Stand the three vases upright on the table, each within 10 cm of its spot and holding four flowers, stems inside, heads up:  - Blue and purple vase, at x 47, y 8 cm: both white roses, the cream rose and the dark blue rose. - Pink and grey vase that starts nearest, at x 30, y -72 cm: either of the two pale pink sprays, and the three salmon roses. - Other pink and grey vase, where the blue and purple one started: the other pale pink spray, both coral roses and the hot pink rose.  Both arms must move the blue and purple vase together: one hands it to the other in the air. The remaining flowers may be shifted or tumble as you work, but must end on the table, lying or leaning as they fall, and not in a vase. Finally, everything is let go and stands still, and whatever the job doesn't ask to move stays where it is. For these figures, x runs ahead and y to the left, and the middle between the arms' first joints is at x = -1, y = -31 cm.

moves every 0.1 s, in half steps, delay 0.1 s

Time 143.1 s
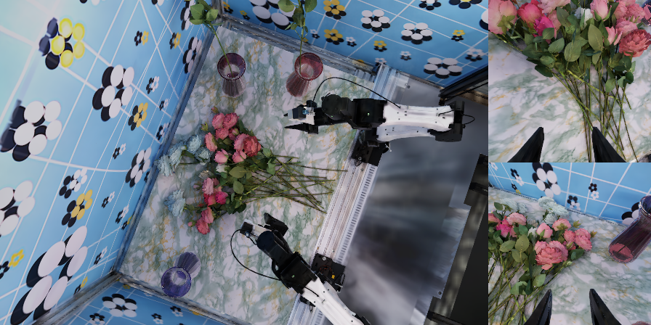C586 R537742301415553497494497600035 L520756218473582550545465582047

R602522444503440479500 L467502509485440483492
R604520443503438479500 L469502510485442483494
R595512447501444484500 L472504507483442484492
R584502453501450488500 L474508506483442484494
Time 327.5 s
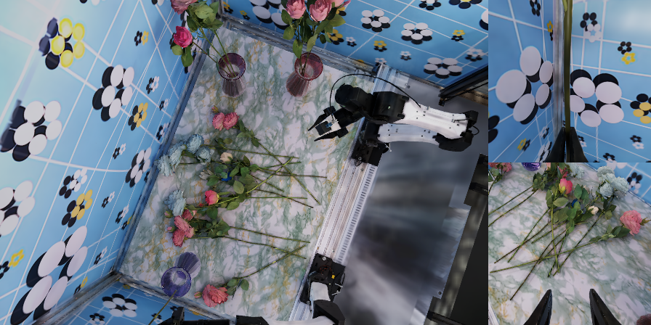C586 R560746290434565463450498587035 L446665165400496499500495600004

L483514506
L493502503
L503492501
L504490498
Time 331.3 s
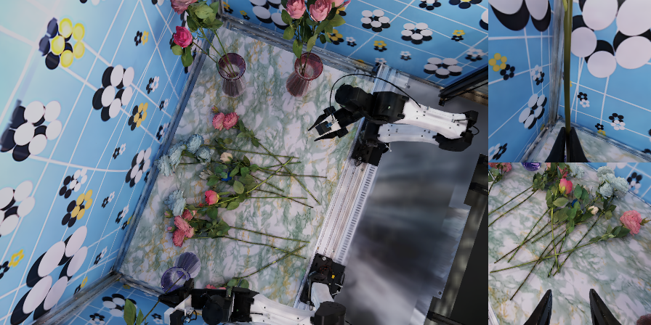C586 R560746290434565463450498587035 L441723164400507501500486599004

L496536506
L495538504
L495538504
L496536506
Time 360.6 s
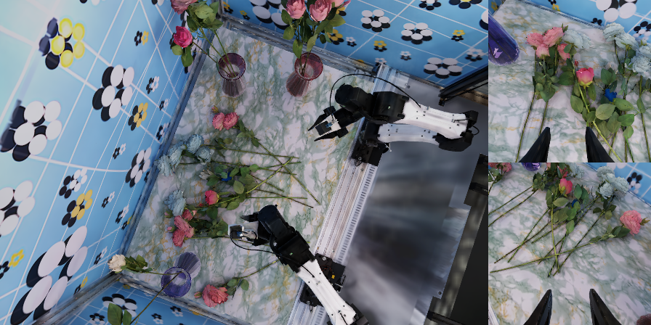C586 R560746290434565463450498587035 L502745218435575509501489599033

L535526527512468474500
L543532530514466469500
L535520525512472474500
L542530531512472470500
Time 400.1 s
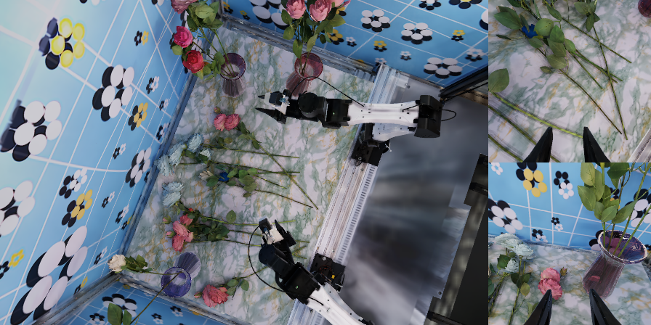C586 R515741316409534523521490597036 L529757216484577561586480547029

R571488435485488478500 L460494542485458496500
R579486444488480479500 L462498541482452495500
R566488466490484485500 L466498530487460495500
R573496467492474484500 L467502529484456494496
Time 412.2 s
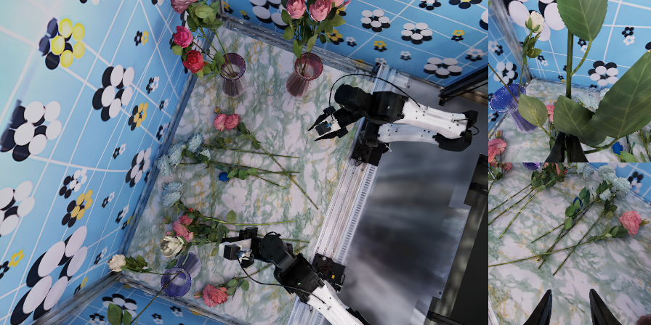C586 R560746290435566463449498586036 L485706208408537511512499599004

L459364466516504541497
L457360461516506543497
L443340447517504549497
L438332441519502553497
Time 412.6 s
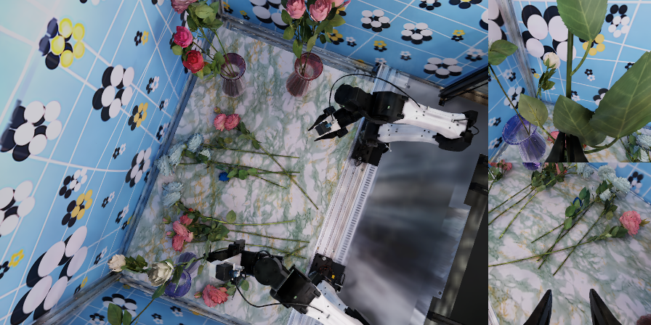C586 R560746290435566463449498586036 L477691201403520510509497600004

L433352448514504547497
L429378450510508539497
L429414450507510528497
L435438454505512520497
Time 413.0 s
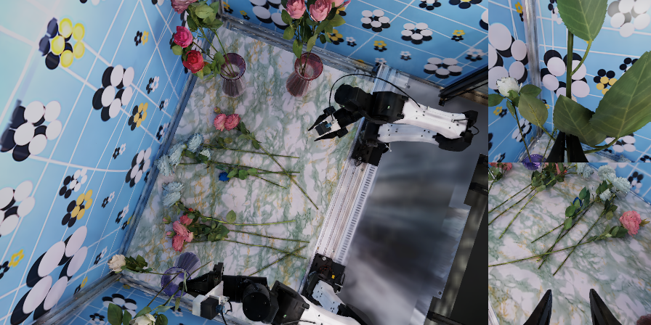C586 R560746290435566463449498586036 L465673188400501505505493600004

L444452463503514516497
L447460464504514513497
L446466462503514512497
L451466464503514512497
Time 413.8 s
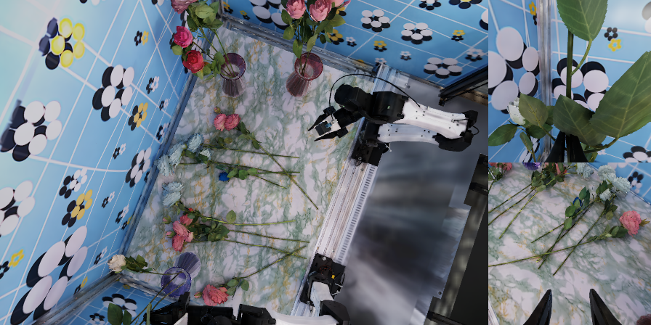C586 R560746290435566463449498586036 L446674172400499507507493600004

L487472491504510513497
L488474493505508511497
L489474492505508511497
L489474492505508511497
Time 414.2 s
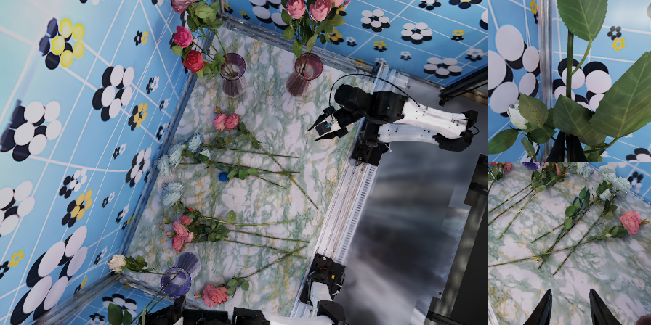C586 R560746290435566463449498586036 L444675170400499508508493599004

L491474491504506513497
L491472491504506513497
L495472494503506512497
L494478496504506509497
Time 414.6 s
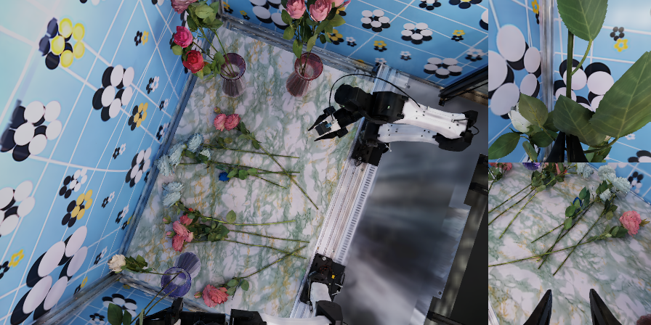C586 R560746290435566463449498586036 L442675168400497508508492599004

L495480498504506509497
L497478499504506509497
L500476500504506509497
L500476500504506509497
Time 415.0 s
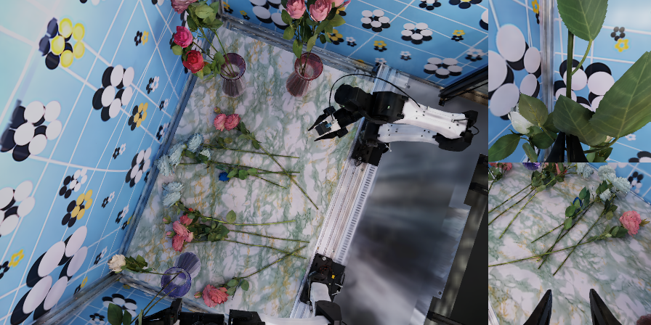C586 R560746290435566463449498586036 L442675168400497508508492599004

L500476500504506509497
L500478500503506507497
L500484500503504505497
L501486502
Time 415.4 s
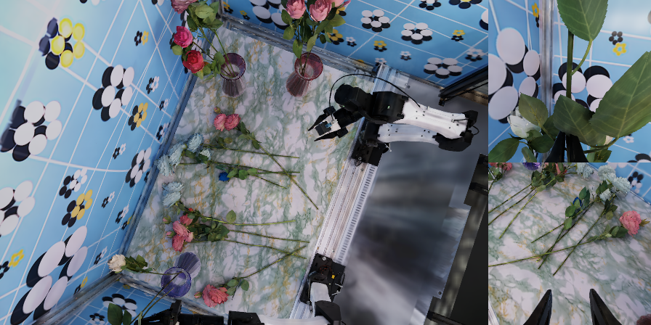C586 R560746290435566463449498586036 L441674168401495510510491599004

L503488501
L503492501
hold
hold
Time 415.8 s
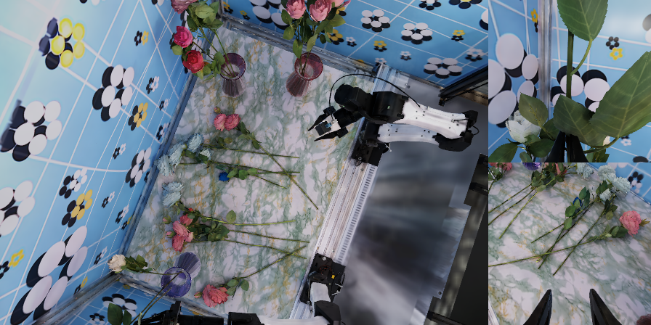C586 R560746290435566463449498586036 L442672168401493511512491599004

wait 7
L501516502
L502528504
L501554506
L505566506
L511562504499500503497
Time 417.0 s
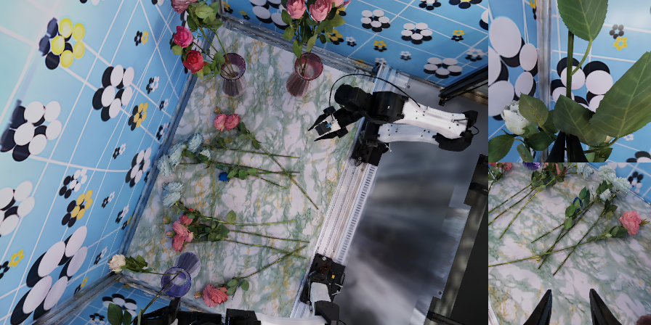C586 R560746290435566463449498586036 L439681168401497511511490599004

L512548503501500506497
L517512503501500511497
L514514502501498511497
L514526502501498511497
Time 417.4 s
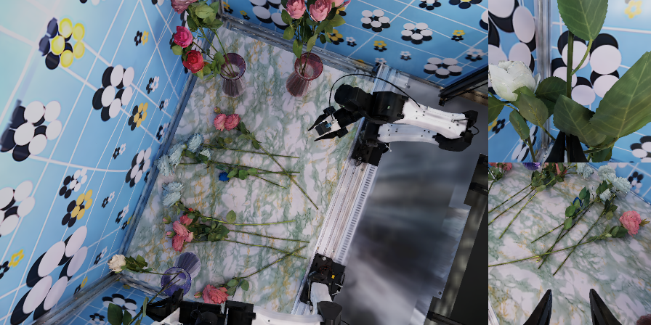C586 R560746290435566463449498586036 L438694168401502511511490599004

L514522502502498508497
L512536503500500504497
L512538503500500504497
L514536502
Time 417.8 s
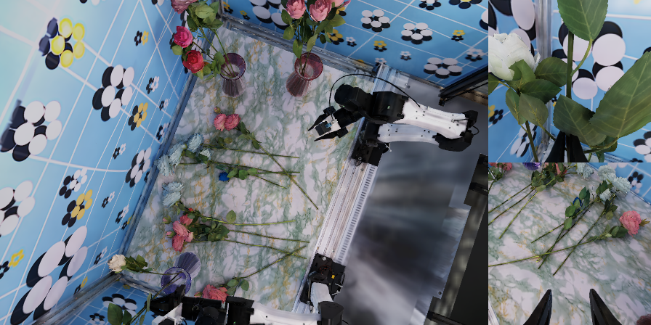C586 R560746290435566463449498586036 L438703168401502511510490599004

L514546502501500502497
L514546502501500502497
L514538502
L514546502503498501497
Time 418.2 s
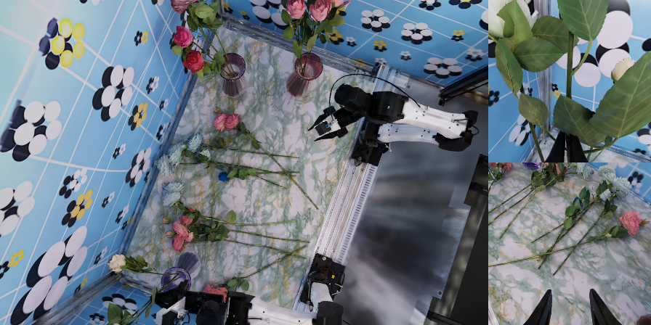C586 R560746290435566463449498586036 L438714168401506511510490599004

L512548503503498501497
L512544501
L508544503501500502497
L506538504
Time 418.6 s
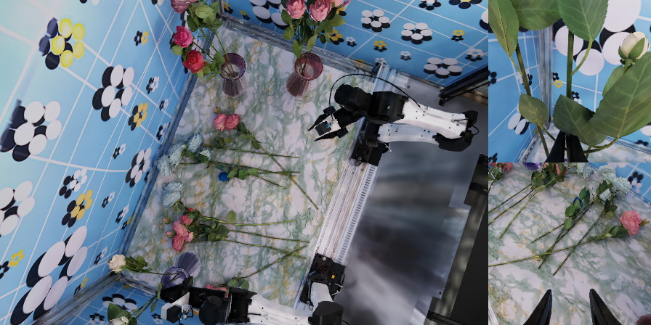C586 R560746290435566463449498586036 L440723168401508510509490599004

L504540505501500502497
L502534504
L502532504
L502528504
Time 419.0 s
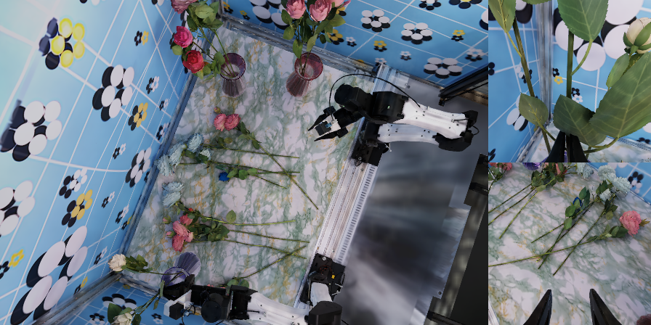C586 R560746290435566463449498586036 L440727168401508510510490599004

L504532505
L504534503
L504534503
L502532504
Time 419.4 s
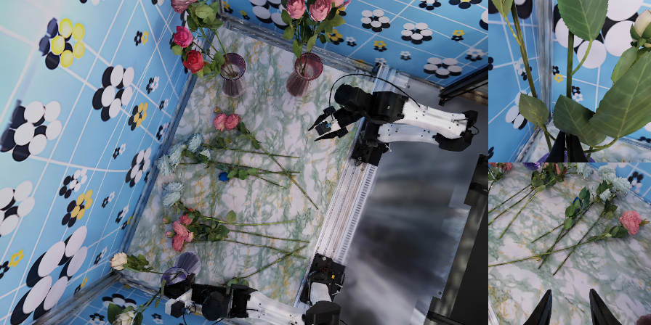C586 R560746290435566463449498586036 L440730168401507510510490599004

L503528505
L504524505
L504518505
L504516503499500498533
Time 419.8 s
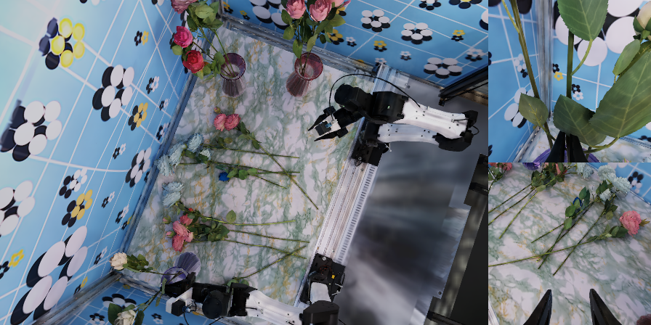C586 R560746290435566463449498586036 L440732168401507510510489599004

L504516503499500498533
L504516503499500498523
L504516503
L502514504
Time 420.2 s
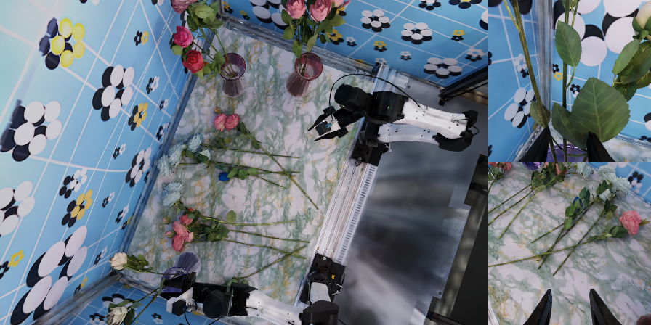C586 R560746290435566463449498586036 L440732168401507510510489599035

L501508502
hold
hold
hold
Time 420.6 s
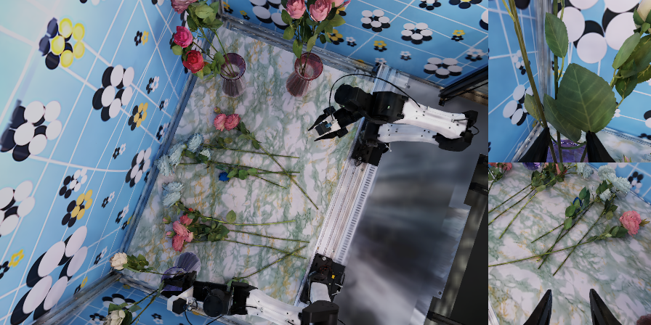C586 R560746290435566463449498586036 L440734168401507510510489599035

hold
L519496498
L538492497
L564484495
L586466494
L569460495
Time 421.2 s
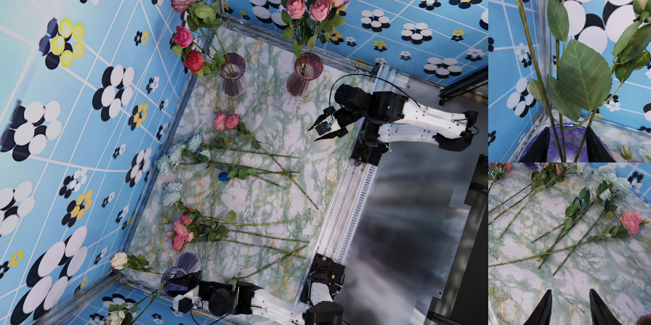C586 R560746290435566463449498586036 L446736168401510510509490599035

L570460506500500500500
L572474516498502492500
L567492519498502487500
L567498528496502482500
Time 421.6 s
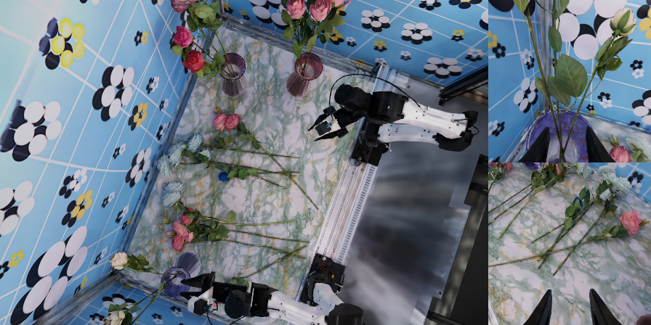C586 R560746290435566463449498586036 L457731169401508511510490599035

L565506537493502477500
L571518550491502469500
L575520553490502465500
L575522548489500463500
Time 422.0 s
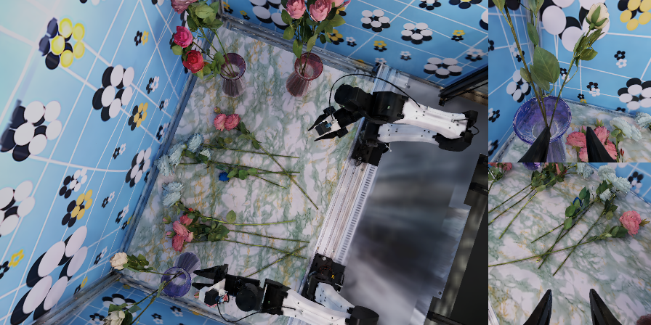C586 R560746290435566463449498586036 L467730178403517515514492599035

L571516546489498463500
L552502526491496473500
L554496525492496475500
L560498528492496475500
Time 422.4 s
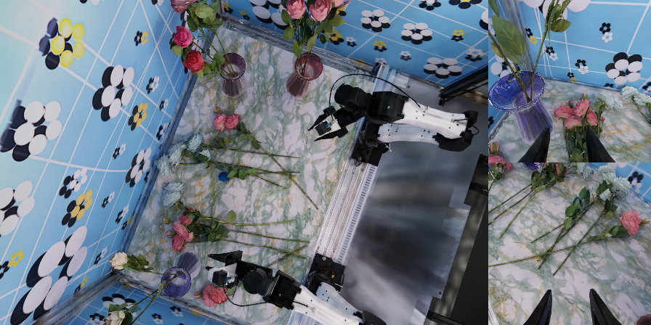C586 R560746290435566463449498586036 L476734188407534517516495599035

L570496539490498471500
L558490528494498478500
L553494523493494477500
L555502527493492472500
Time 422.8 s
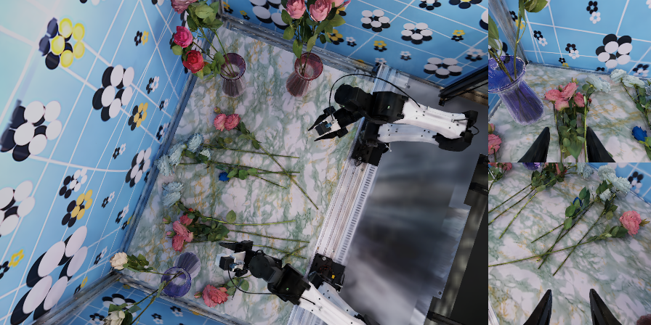C586 R560746290435566463449498586036 L485735197413545518519497598035

L562504541494494470500
L555520549496492464500
L547536546496486460500
L536538538497484462500
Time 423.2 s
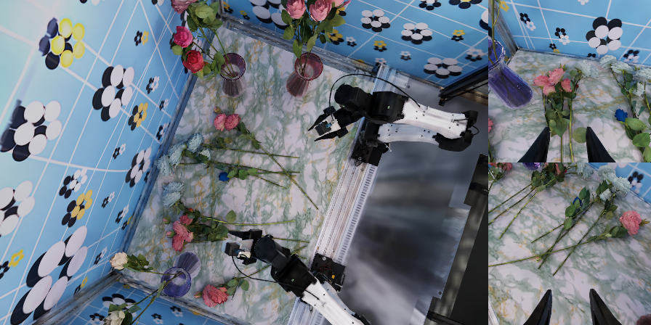C586 R560746290435566463449498586036 L492736208420557519520496598035

L531540541500482462500
L529538541503480461500
L524532540505480464500
L525536546504482462494
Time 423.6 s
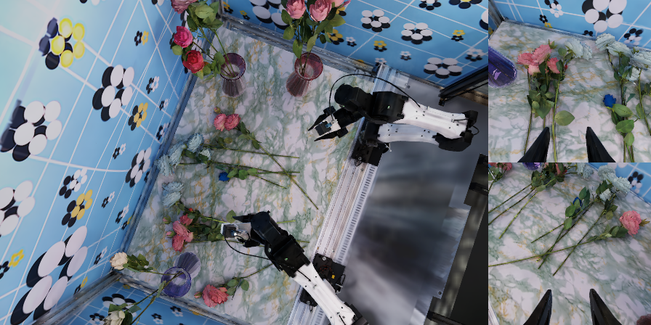C586 R560746290435566463449498586036 L495743219431570515514493599035

L529538550507482459494
L529534550506484462500
L532538551507486459500
L536540551506486457500
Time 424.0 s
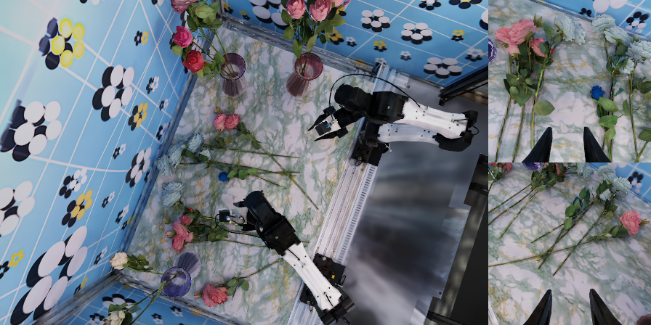C586 R560746290435566463449498586036 L495749230442580513506488599030

L534536548505486460500
L536540551506486457495
L539542552505486455495
L535538550504486458500
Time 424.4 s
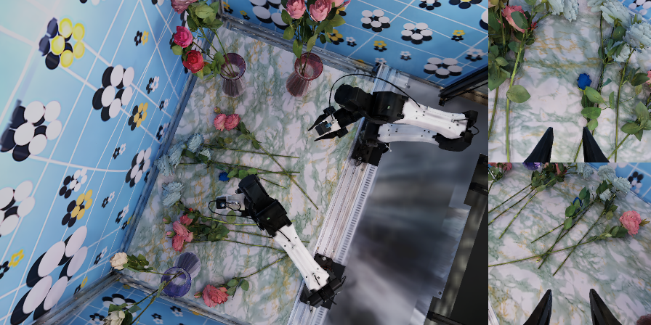C586 R560746290435566463449498586036 L497756241455588514498483599027

L536544547502486459500
L536546538501488462500
L533540526499490465500
L528538511498492472500
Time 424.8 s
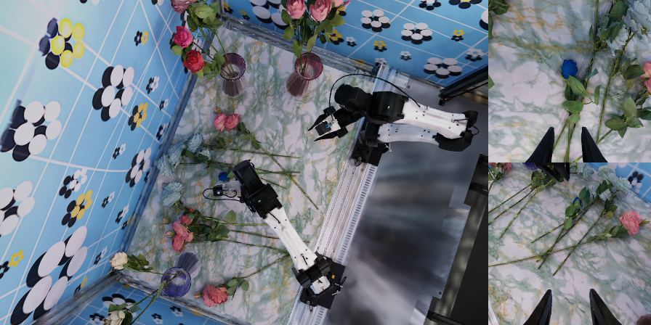C586 R560746290435566463449498586036 L498763251469594516490480597026

L521534501497494479500
L517530494495496485500
L513530494497496488500
L510528493495498489500
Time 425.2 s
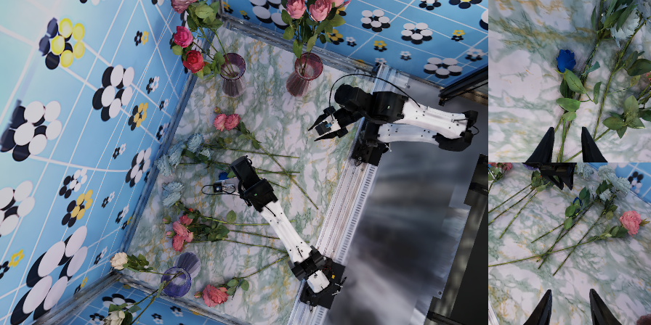C586 R560746290435566463449498586036 L499768254475595517487480597026

L509528491496498491500
L507526492496498491500
L506528490494498492500
L506526490494498492500
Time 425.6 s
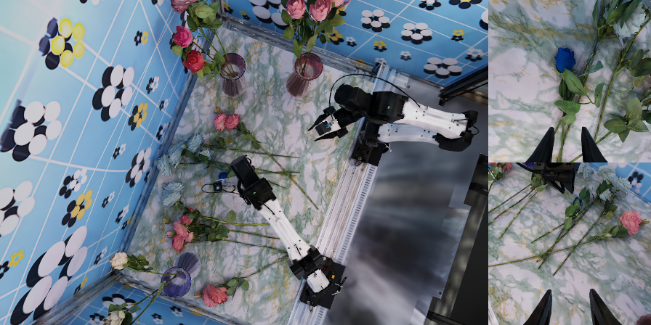C586 R560746290435566463449498586036 L499771255476596517487479597026

L506528488494498492500
L506524486494498492500
L508518485494498492500
L511514486494498492500
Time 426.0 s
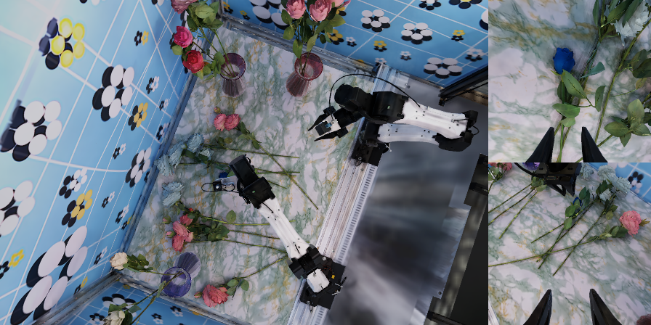C586 R560746290435566463449498586036 L499773255476595517487479597026

L511512486494498492500
L512512483494498492500
L512512483494498492500
L510512484492498493500
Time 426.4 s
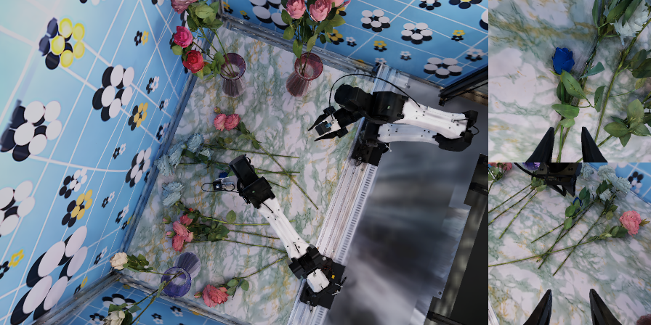C586 R560746290435566463449498586036 L499774255476596517487479597026

L507506488495498494500
L505504491
L502498495
L497494499
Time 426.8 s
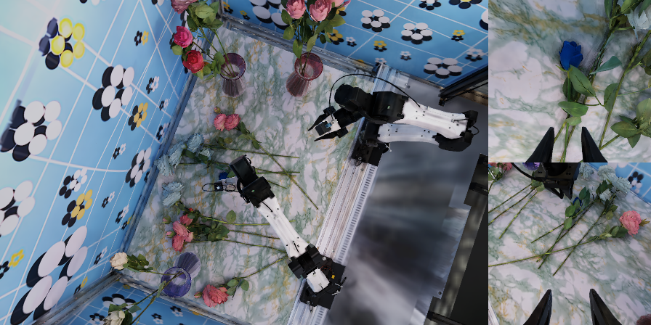C586 R560746290435566463449498586036 L500776254479597515486482597026

L496494500
L495494503
L495494503
L495494504
L496496502
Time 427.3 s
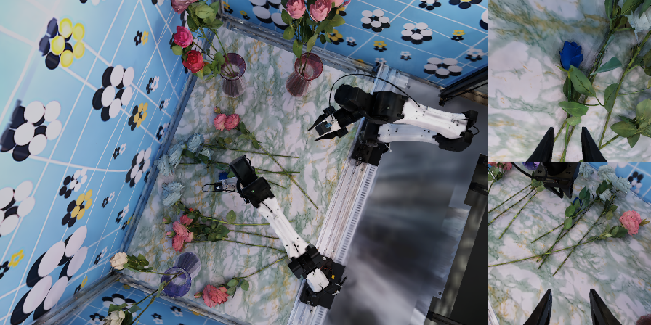C586 R560746290435566463449498586036 L500775254479597515485482597026

hold
hold
hold
L498514501500500500490
L495526503500500500490
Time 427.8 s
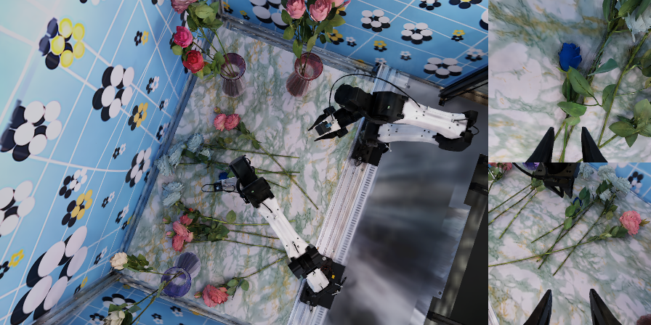C586 R560746290435566463449498586036 L500775254479597515485482597024

L491548504498500501494
L489566505
L487576506
L484572508
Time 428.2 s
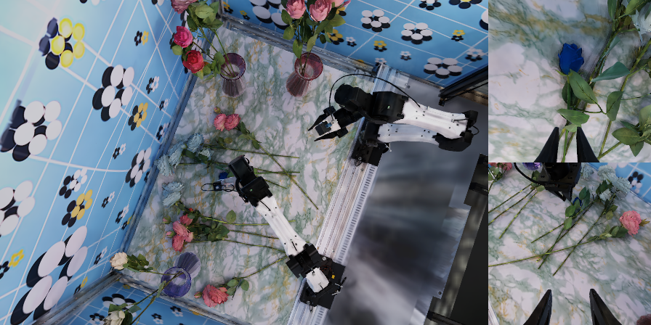C586 R560746290435566463449498586036 L499780254479597514485482597017

L483560511
L483550511
L488534508
L492532506
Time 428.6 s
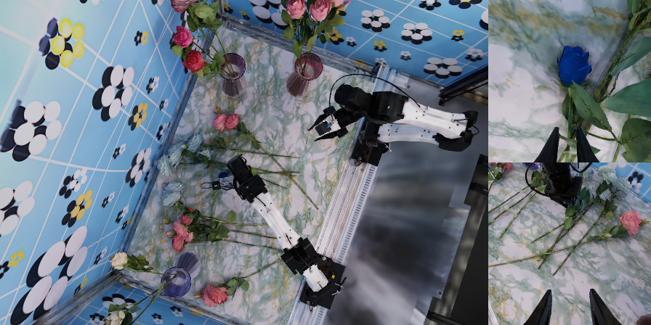C586 R560746290435566463449498586036 L497789255479597514484482597017

L495532504
L496532502
L497534499
L497532499
